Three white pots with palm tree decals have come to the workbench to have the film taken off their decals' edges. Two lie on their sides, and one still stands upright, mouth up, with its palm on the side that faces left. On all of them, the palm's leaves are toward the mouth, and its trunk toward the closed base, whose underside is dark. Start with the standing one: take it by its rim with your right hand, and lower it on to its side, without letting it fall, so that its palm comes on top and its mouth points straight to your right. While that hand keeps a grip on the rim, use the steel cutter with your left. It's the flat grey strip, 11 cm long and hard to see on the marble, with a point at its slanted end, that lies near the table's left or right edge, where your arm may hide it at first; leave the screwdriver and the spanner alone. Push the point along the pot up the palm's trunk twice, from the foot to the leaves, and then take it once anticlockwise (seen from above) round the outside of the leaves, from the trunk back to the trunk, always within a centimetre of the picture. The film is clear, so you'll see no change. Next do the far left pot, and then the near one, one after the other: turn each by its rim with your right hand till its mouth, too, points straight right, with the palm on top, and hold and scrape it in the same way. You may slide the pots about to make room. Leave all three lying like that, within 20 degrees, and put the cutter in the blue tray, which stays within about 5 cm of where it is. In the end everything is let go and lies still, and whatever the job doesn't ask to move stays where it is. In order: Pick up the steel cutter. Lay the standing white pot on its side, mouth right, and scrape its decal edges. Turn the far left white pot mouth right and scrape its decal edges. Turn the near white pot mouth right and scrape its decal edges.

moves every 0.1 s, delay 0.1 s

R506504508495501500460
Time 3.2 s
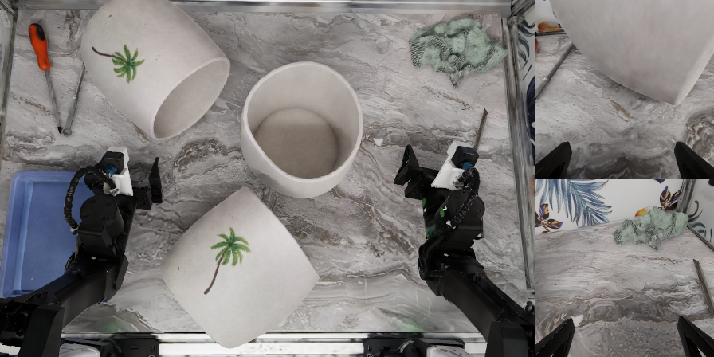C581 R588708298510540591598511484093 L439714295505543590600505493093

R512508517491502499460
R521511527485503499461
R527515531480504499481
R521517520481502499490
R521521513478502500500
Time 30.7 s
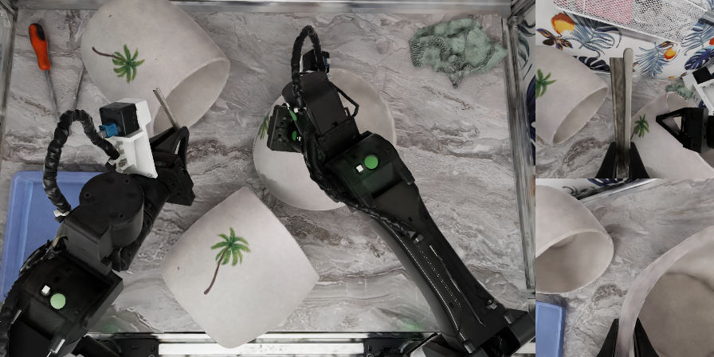C581 R512670304464578552591541500012 L477644289531545584593467483011

R507429516519500539490 L507499512498496496490
R505429517519499544490 L508500513498496496490
R502433517519498545490 L508499512498496496490
R498437517519496546490 L509499511499496496490
R495442517520494547490 L509499511499495497490
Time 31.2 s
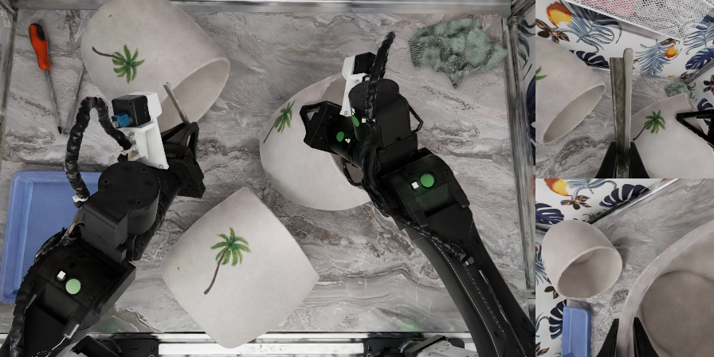C581 R523664304450564558576565494012 L481647292531548582592464486011

R492447517520492547490 L508499512499495497490
R488454514520490547490 L508498513499495496490
R487461511519488546490 L507499512499495496490
R500500500500500500490 L500500500500500500490
R500500500500500500490 L500500500500500500490
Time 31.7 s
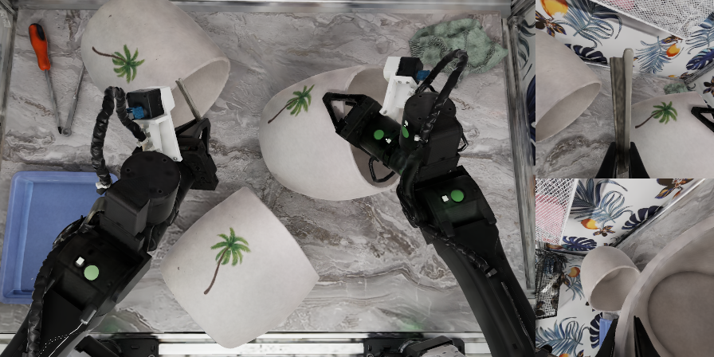C581 R529661308441544567555583494013 L484649294530549581592462489011

R498501499499499496490
R499501501500499501488 L499499501
R501500502499499502488 L499499501
R501500502499499502488 L499499501
R502496501 L500499502
R502491500 L501499502
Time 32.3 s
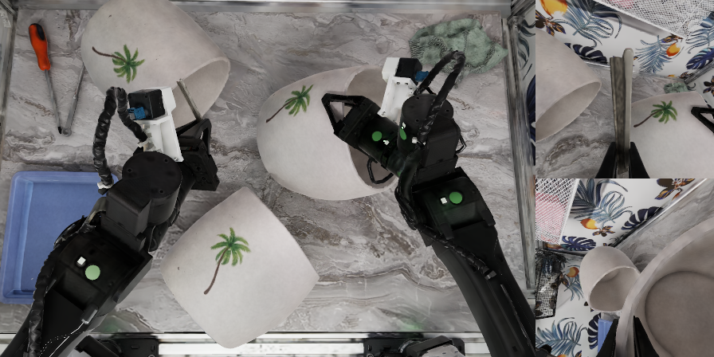C581 R529661307442546567558581494012 L484649293530550581592462489011

R503483499500499503490 L503500504
R503475499501499505490 L504501505499499499490
R502467500503499510490 L506501506
R501459501506498514490 L507502508
R500458503509497519490 L508501508
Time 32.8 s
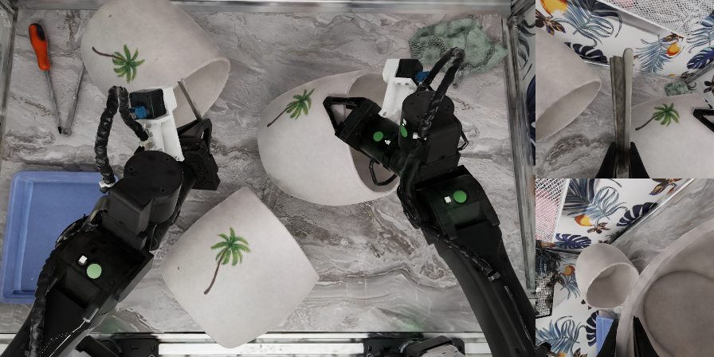C581 R530661306443550565559580490012 L484650294530551581592462489011

R498457503511495524490 L508499508499499498490
R495458502514494526490 L508497508500499497490
R492459501516492528490 L509496509500499497490
R485460501518490528490 L509498508500499497490
R482462501519488528490 L510498509500499497490
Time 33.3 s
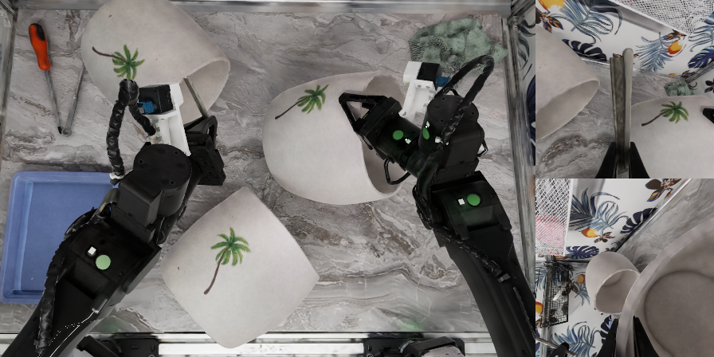C581 R535661308439541568545589487012 L486651296530551580592461490011

R483464500518488526490 L509498508499499497490
R485466500518488525490 L509498509500499497490
R487468500517488524490 L509498508
R489469500517489523490 L509499508499499498490
R490470499518489521490 L510499508
